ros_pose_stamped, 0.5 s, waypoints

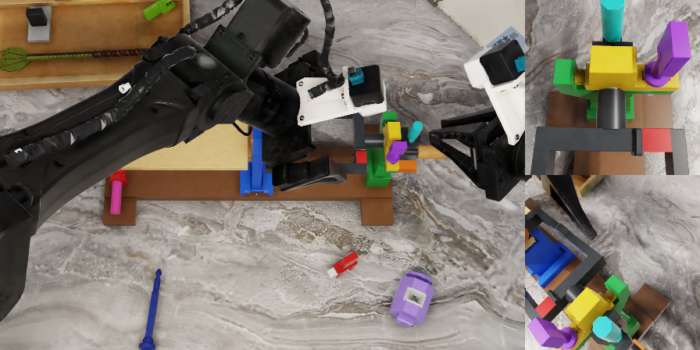R 311 -222 161, 47 67 -58, 67 -70 -26, 21. L 323 -105 121, 0 -71 -71, -100 -1 1, 93. Camera -4 -6 834, 36 -2 -93, 1 -100 3
right_pose: {position: {x: 0.3106, y: -0.2223, z: 0.1614}, orientation: {x: -0.844, y: -0.277, z: -0.370, w: 0.274}}
right_gripper: {position: 0.0209}
left_pose: {position: {x: 0.3228, y: -0.1051, z: 0.1213}, orientation: {x: 0.657, y: -0.649, z: 0.269, w: 0.272}}
left_gripper: {position: 0.0928}

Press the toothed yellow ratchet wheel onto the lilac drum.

right_pose: {position: {x: 0.2919, y: -0.2316, z: 0.1905}, orientation: {x: -0.924, y: -0.015, z: -0.279, w: 0.259}}
right_gripper: {position: 0.0633}
left_pose: {position: {x: 0.3199, y: -0.0258, z: 0.1801}, orientation: {x: 0.724, y: -0.589, z: 0.268, w: 0.240}}
left_gripper: {position: 0.0872}
